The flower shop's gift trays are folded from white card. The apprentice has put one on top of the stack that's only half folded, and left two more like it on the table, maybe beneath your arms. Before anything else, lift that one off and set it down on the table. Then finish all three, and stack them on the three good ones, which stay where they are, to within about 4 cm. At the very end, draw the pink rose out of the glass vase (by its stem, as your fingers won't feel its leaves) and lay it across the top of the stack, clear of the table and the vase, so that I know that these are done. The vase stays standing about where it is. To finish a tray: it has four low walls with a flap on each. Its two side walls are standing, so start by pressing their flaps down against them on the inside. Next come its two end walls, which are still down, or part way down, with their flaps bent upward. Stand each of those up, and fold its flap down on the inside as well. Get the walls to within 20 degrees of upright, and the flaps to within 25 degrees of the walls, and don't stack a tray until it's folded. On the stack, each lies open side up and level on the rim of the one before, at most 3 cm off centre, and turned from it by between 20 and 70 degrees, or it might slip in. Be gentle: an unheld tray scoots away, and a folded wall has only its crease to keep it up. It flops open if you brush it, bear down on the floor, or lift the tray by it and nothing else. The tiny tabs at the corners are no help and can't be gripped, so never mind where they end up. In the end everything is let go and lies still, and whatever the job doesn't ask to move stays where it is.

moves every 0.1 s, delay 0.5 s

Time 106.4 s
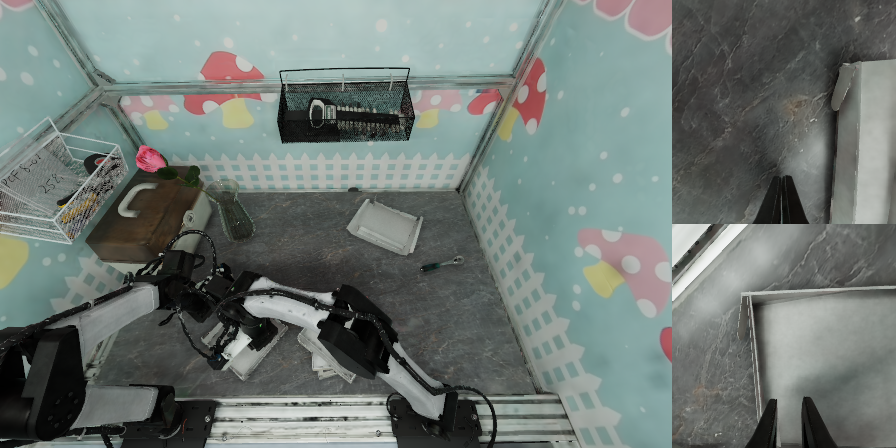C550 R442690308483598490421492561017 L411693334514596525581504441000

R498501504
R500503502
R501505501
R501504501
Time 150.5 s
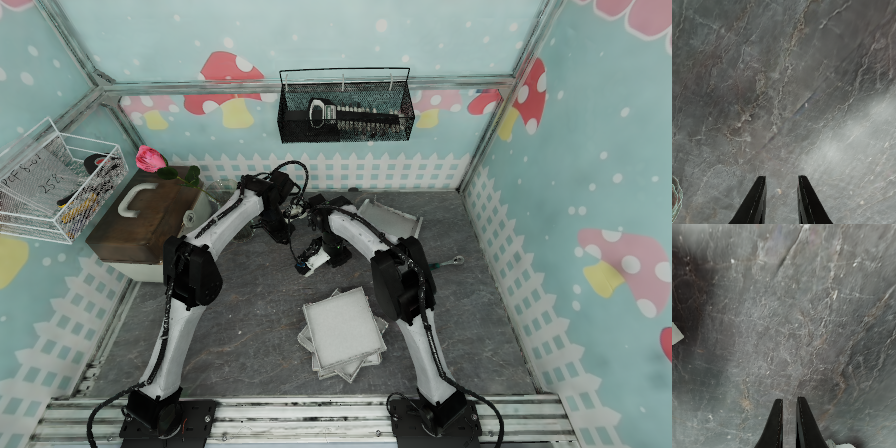C550 R498687367498600508447492584009 L456681384504599512570506429020

R533495515500522499500
R528497513500518499500
R533498516500520499500
R537502516498522499500
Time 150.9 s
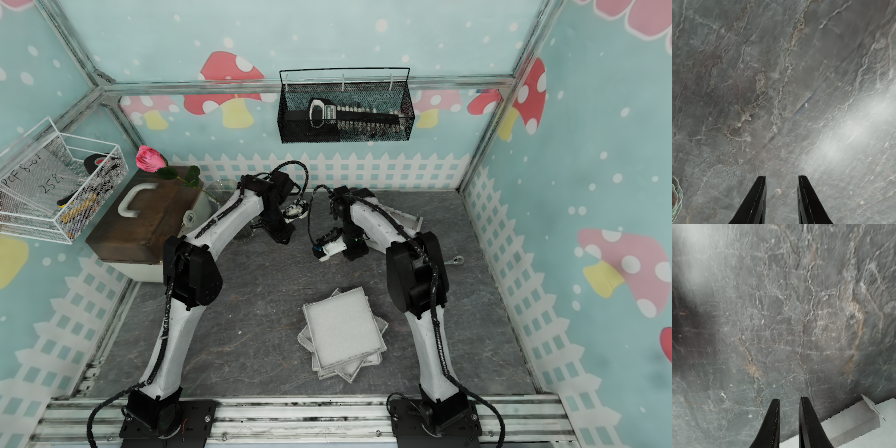C550 R513687372500600506472494596013 L456681384504599512570506429020

R529505511498519499500
R530509512497520499500
R528514508495520499500
R524513509495518499500
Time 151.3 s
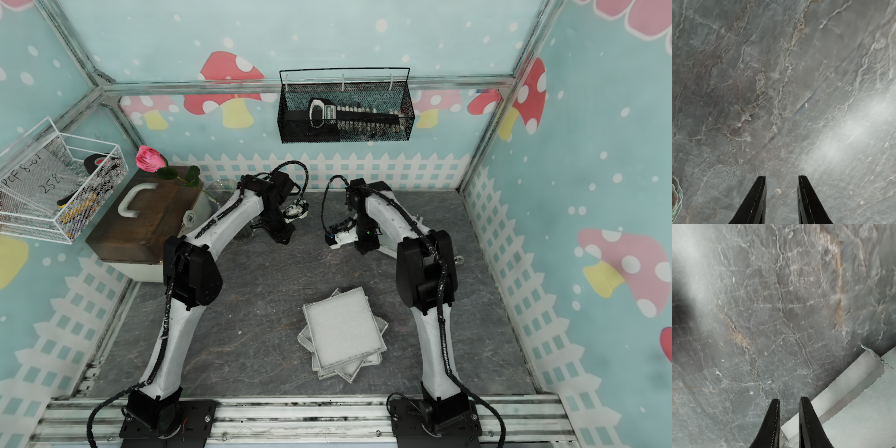C550 R522683377501600508490492599013 L456681384504599512570506429020

R523513508495518499500
R521513506495517499500
R518514504495516499500
R516515503495514499500
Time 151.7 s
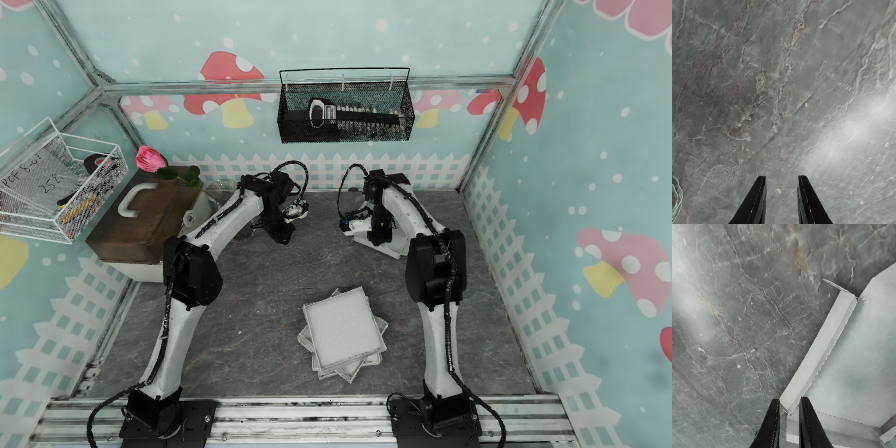C550 R533680382502600510511490599013 L456681384504599512570506429020

R511516501496510499500
R510516501496510499500
R510515502496510499500
R512515503496511499500
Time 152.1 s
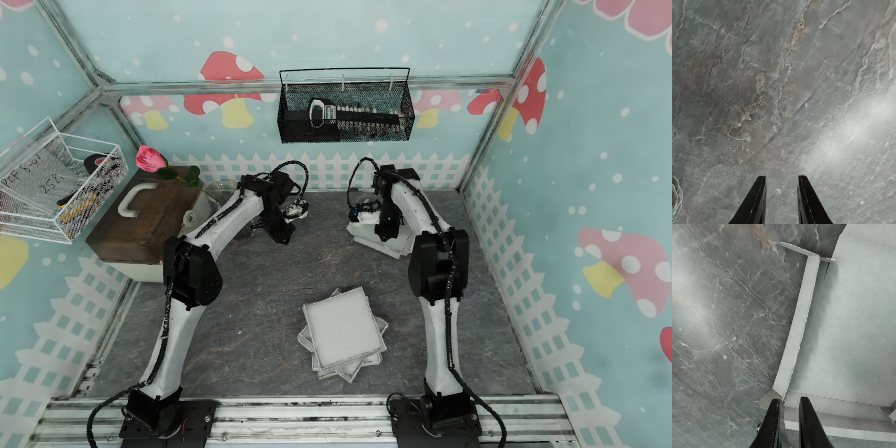C550 R539679384503600509524491597013 L456681384504599512570506429020

R513515504497512499500
R512516503496511499500
R509516501496508499500
R506516501496506499500
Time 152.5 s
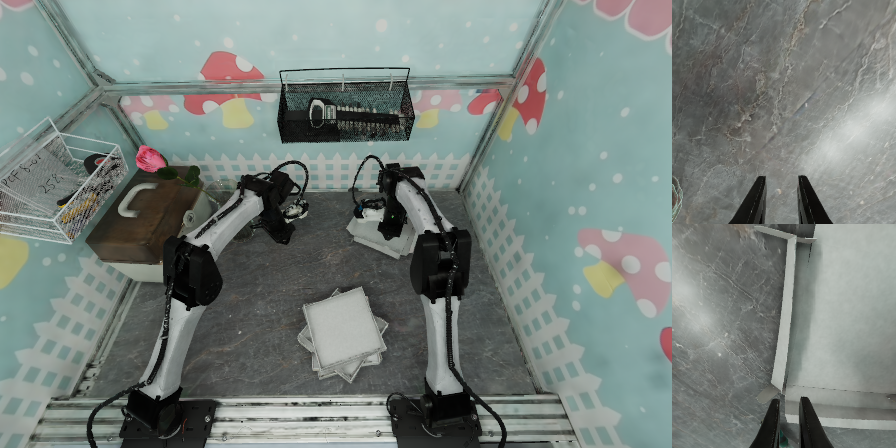C550 R542679385504600508533491594013 L456681384504599512570506429020

R504516499496504499500
R504516500497503499500
R504516500497502499500
R504516501497502499500
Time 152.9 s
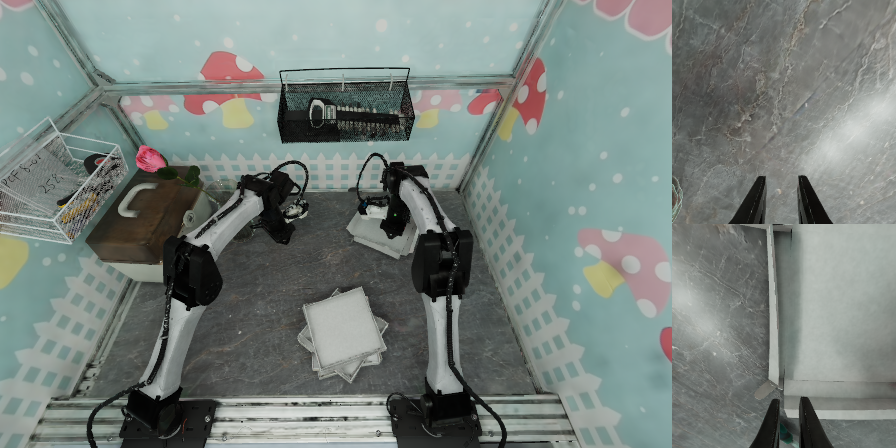C550 R544679386504600508541491591013 L456681384504599512570506429020

R504515501497502499500
R503511501
R502503502
R500497502
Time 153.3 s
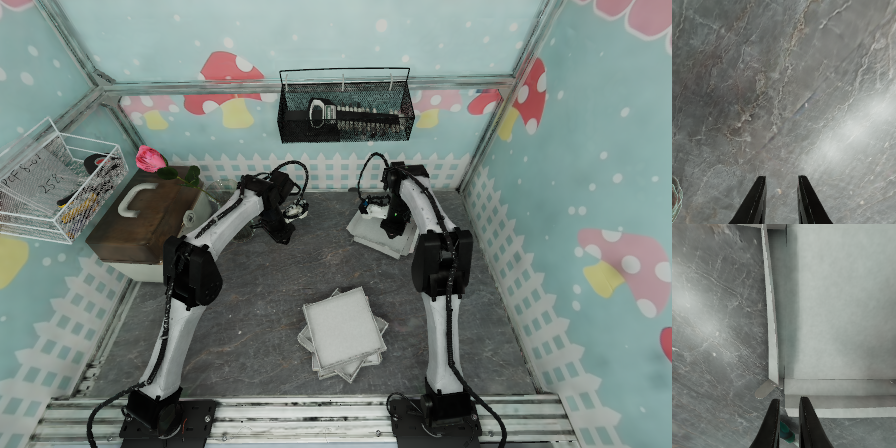C550 R545679386505600507542492590013 L456681384504599512570506429020

R500497502
R500497502
R500497501
R500497501
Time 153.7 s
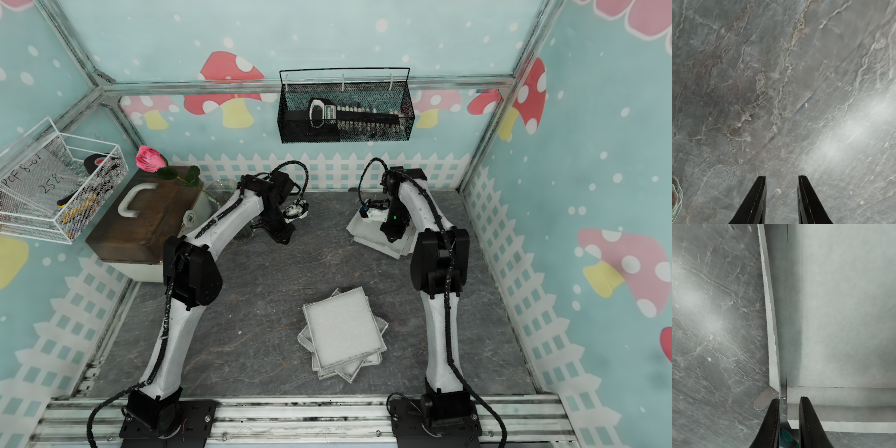C550 R546684385505600503544495590013 L456681384504599512570506429020

R500497501
R500497500
R500497500
R500497500
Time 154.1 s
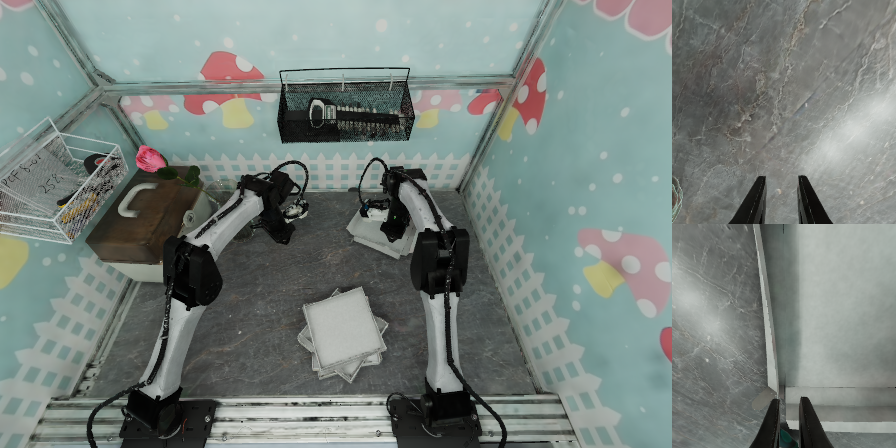C550 R546684386506600504544494590013 L456681384504599512570506429020

R500497500
R499498500
R500498500
R500498500
R500498500
R500498500
R500498500
R495501492500500500521
R491504483500501500521
R493514484500501500512
R493520493
R494524503
R496525503
R496522502
R496519501
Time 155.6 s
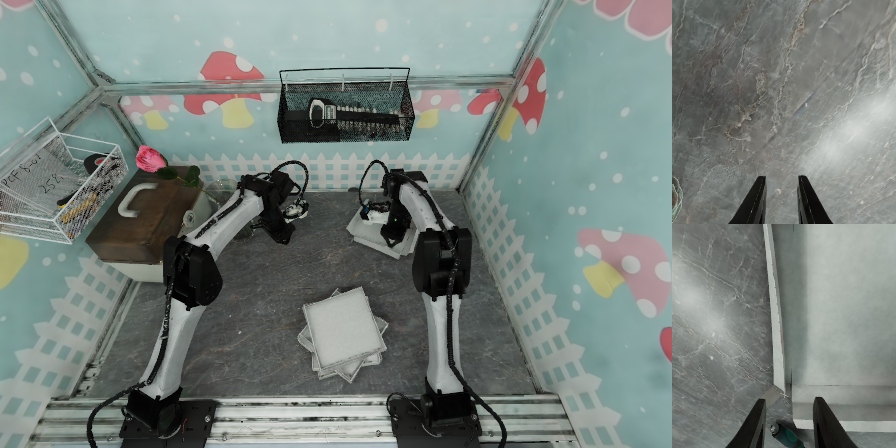C550 R546685381506600502544496590033 L456681384504599512570506429020

R496517500
R497517498
R497516497
R497515497
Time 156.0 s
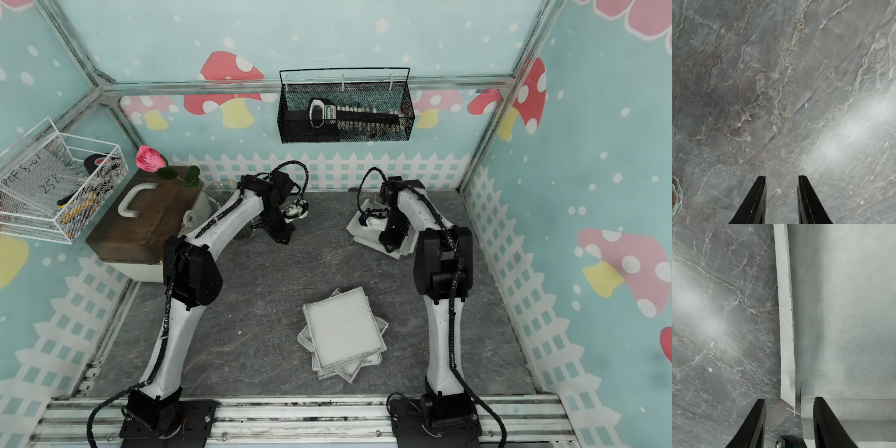C550 R545691382506600504545493589033 L456681384504599512570506429020

R497515496
R497515495497499500495
R497514494497499500495
R497513495497500500492
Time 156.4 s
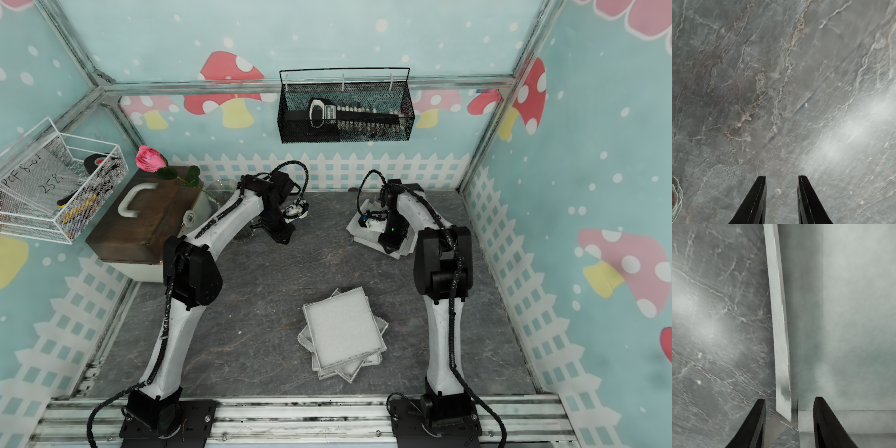C550 R545693382506600506545492589033 L456681384504599512570506429020

R497513494497500500492
R497512494497499500493
R497512494496499500500
R497510495497500500500
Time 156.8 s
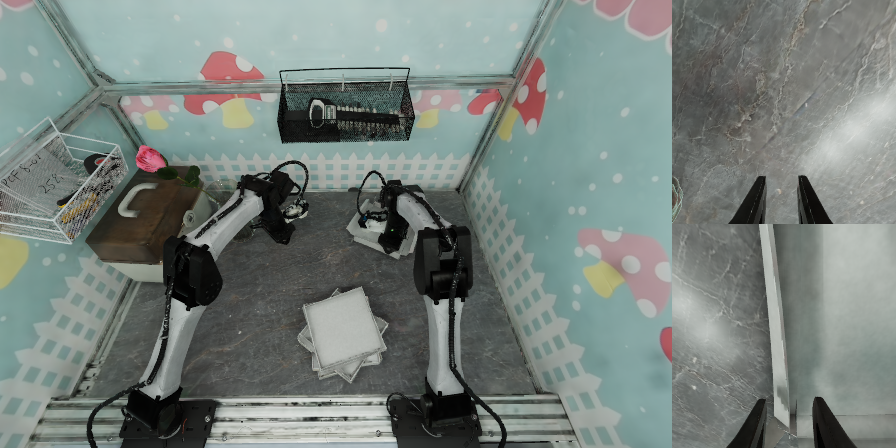C550 R545693383506600507545491589030 L456681384504599512570506429020

R497508496
R498508497
R499507497498500500495
R500505498498500500495
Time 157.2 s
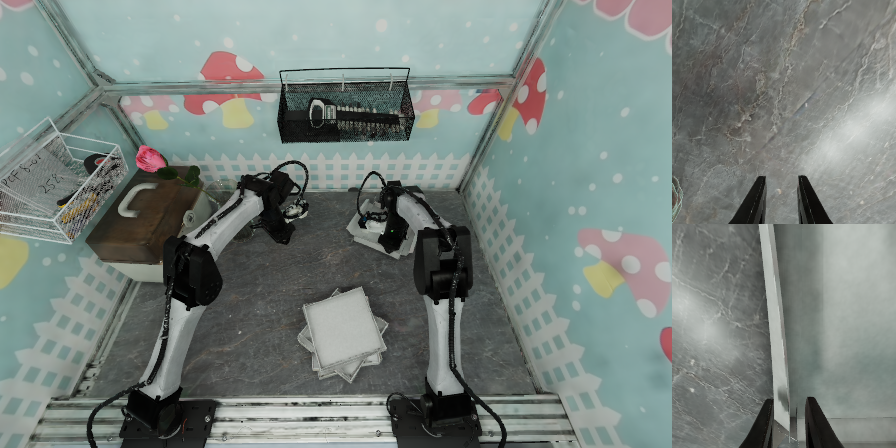C550 R545694382506600506545492589021 L456681384504599512570506429020

R500503499499500500492
R500501500500500500492
R500499500500500500493
R500499500500500500495
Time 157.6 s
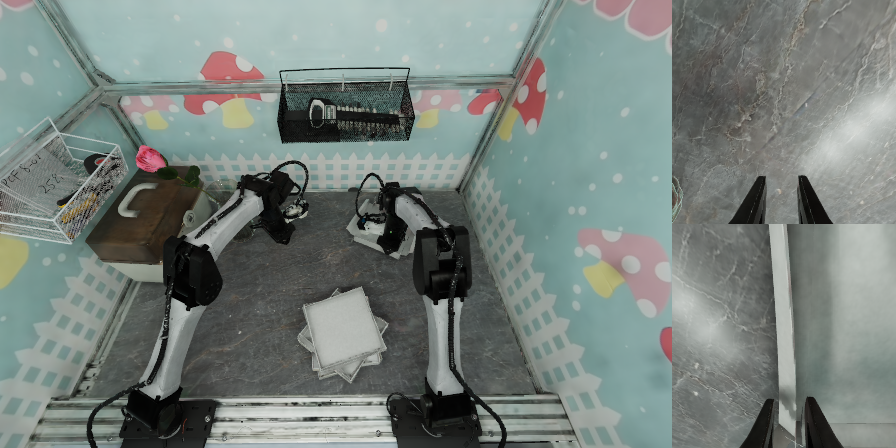C550 R544695382506600505544493589019 L456681384504599512570506429020

R500499500500500500495
R500499500500500501495
R500499500500500501495
R500499500500500501495
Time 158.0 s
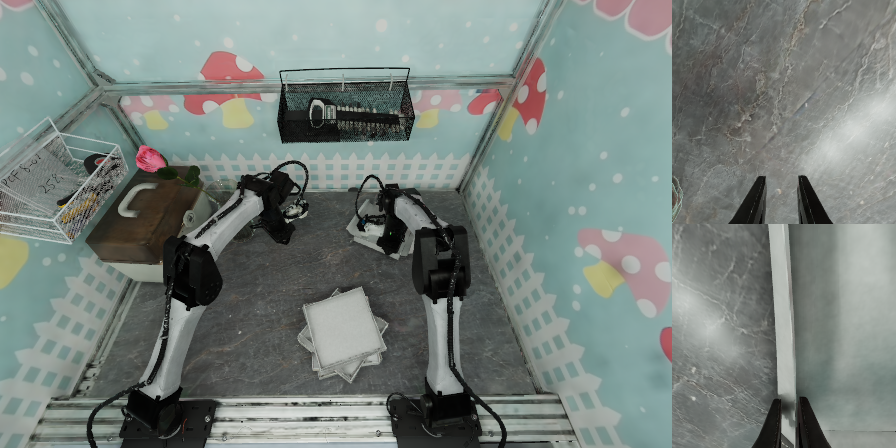C550 R544696381506600504544494589009 L456681384504599512570506429020

R500499500500500501506
R500497500
R500495500
R500495500
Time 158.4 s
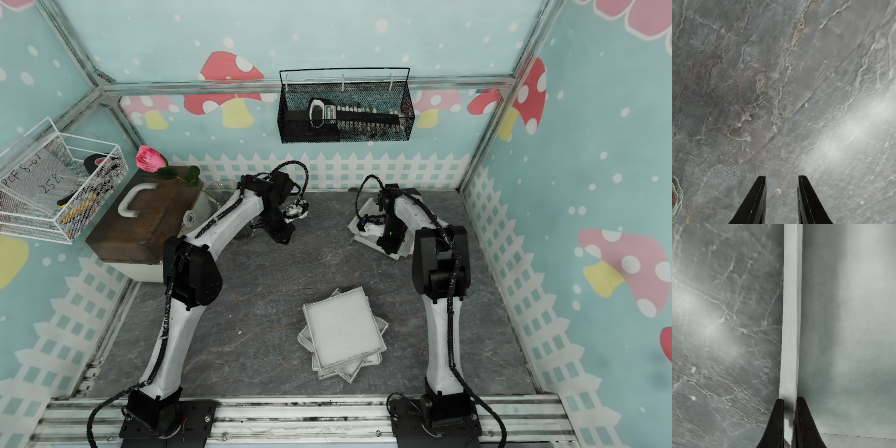C550 R544696381506600504544494589007 L456681384504599512570506429020

R500496500
R500496500
R500496500
R500496500
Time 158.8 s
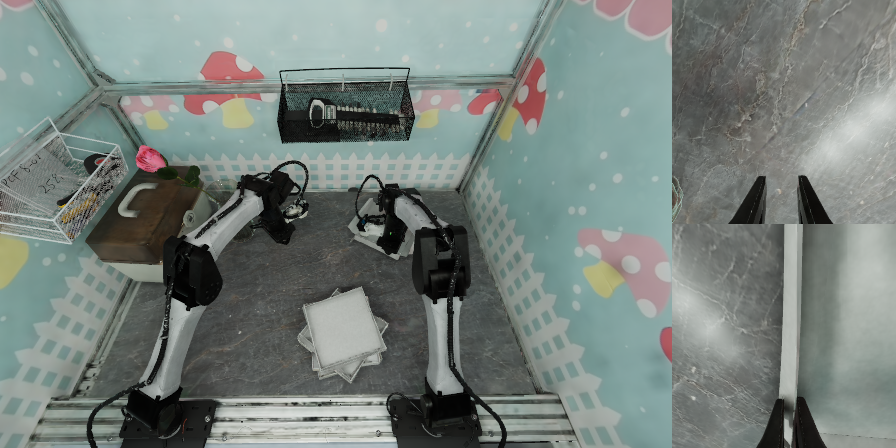C550 R544696381506600504544494589007 L456681384504599512570506429020

R500496501
R501496502
R501496503
R500498502
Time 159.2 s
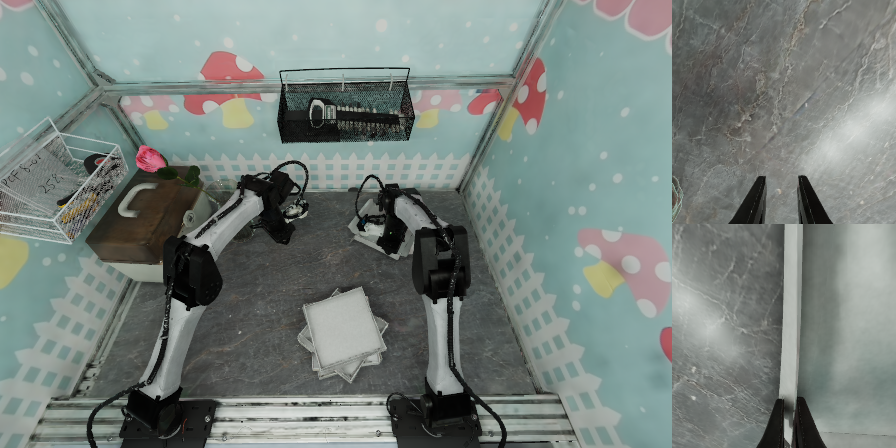C550 R544696381506600504544494589007 L456681384504599512570506429020

R500498502
hold
hold
hold
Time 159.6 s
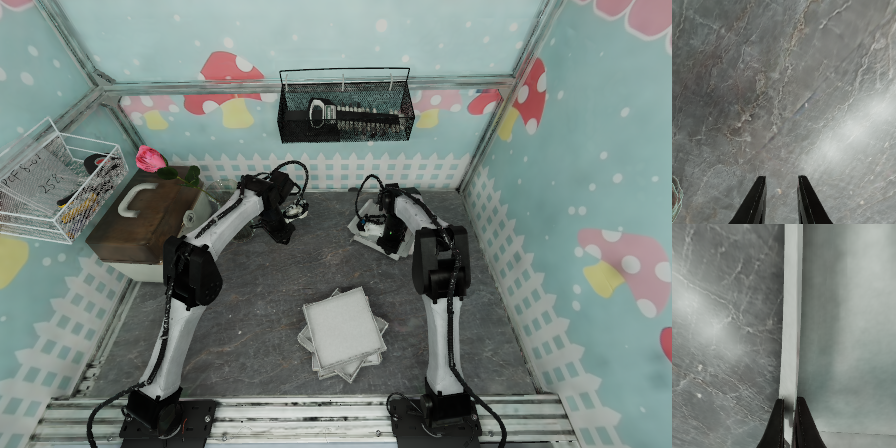C550 R544696381505600503544495589007 L456681384504599512570506429020

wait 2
R493499495501494499500
R487499489501489499500
R480499483500483499500
R474496480501478500500
R469496479501474500500
R468496478501472500500
R467496480502471501500
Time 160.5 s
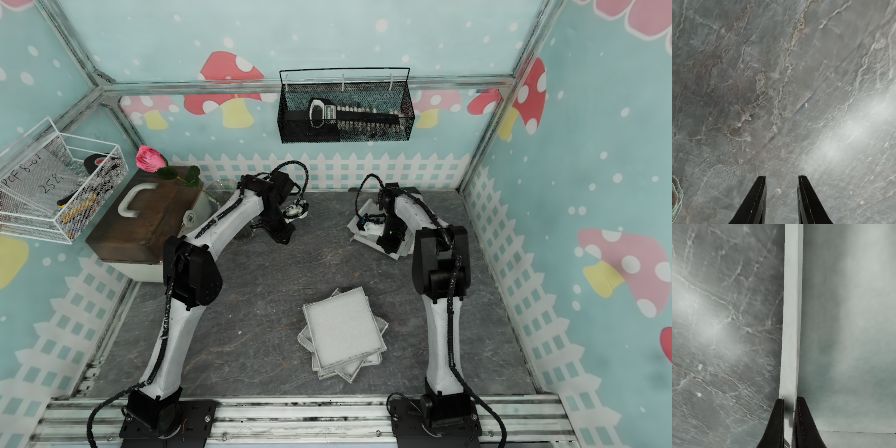C550 R542696380505600503540495591007 L456681384504599512570506429020

R467496481502470501500
R467496482502470501500
R466496484501470501500
R467496486501472501500 L485501498498496501500
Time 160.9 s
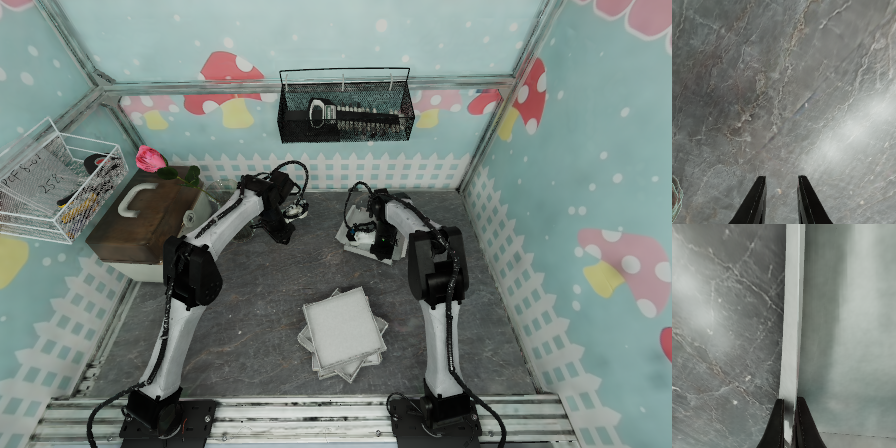C550 R534696375505600503521496598007 L456681384504599512570506429020

R468496487501473501500 L470502495496492503500
R476496490501478501500 L466502495496491504500
R474496491501478501500 L459500496496488504500
R472496492501477501500 L457500495495487505500
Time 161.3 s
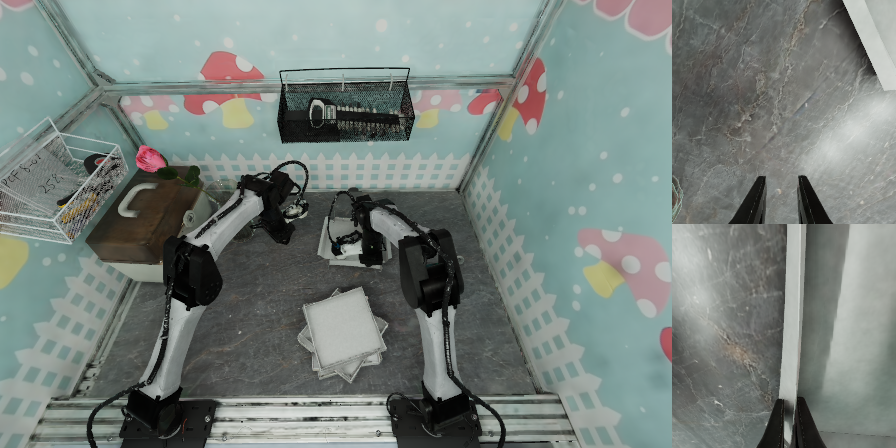C550 R522696370503600505492495600007 L456681384504599512570506429020

R476496494501481501500 L467501494496489504500
R471497494501479501500 L479501495497493503500
R469501492499476500500 L491501495498496502500
R463503491498473499500 L497499497
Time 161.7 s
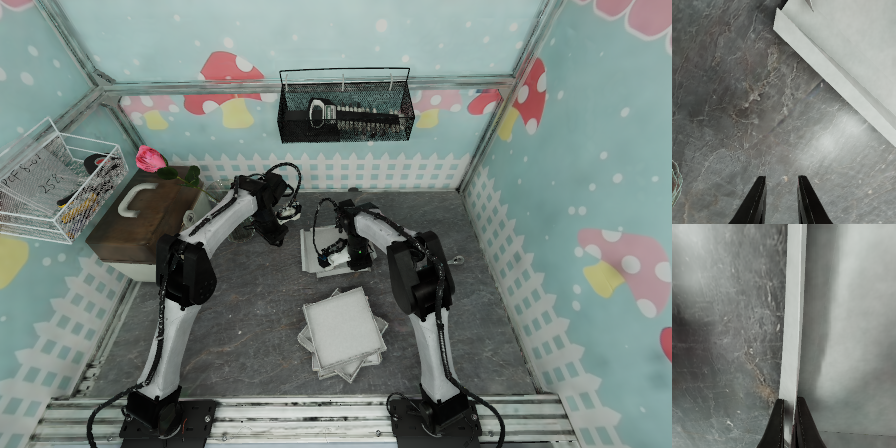C550 R512696366502600505469495595007 L448682382500600508574505433020

R461506489497472498500 L498499497
R474508489496479498500 L498499497
R480508489496482497500 L498499497
R484507491496484497500 L498499497
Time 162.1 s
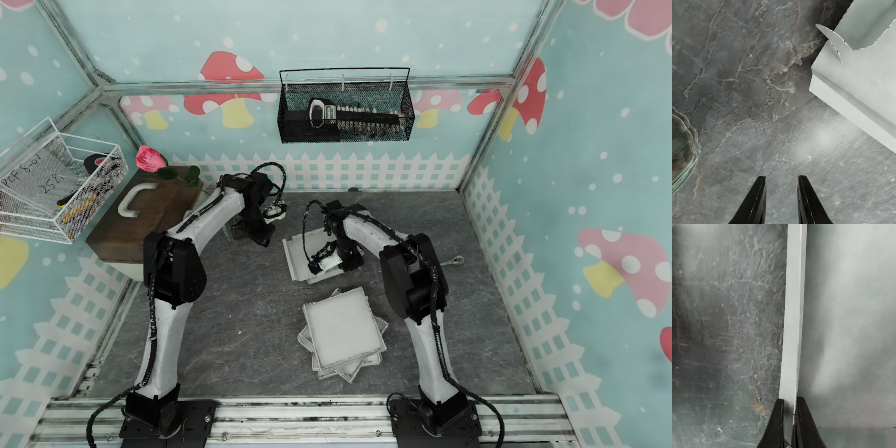C550 R500693366498600509447491584007 L439682382497600506579506439020

R483507492497485498500 L499499497
R486507491497487498500 L499499498
R489508490496488497500
R491508492496490497500
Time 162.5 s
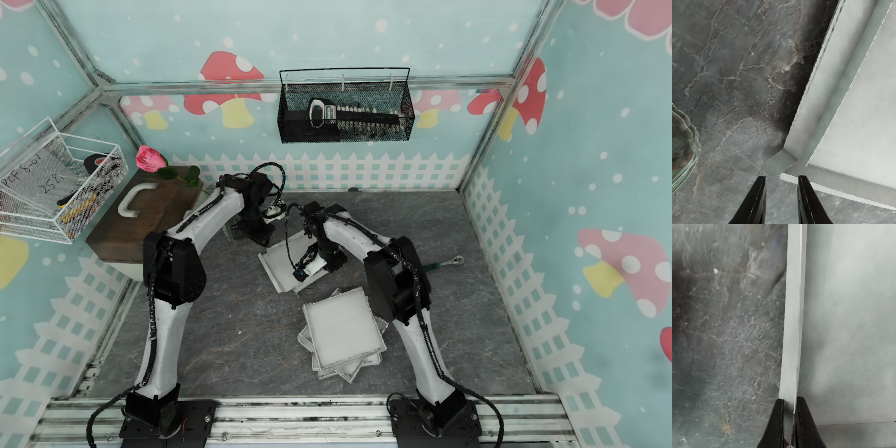C550 R489693364496600509431491572007 L439682381497600505580506440020

R492508493497492497500
R493508491497492497500
R493508491497492497500
R492508492497492497500
